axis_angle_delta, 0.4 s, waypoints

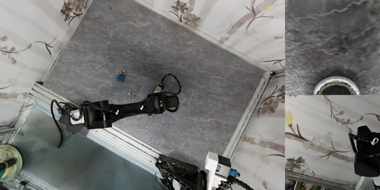R 127 -106 520, 20 97 -16, 39 -23 -89, 44. L 265 -32 22, 0 -1 -100, 12 -99 1, 31. Camera 234 31 920, 5 2 -100, 48 -87 1

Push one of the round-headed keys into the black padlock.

right gripper: 4.4
left position: 0.6 0.4 -0.4; rotation: 0.88 0.47 -0.02 1.1; gripper: 1.9
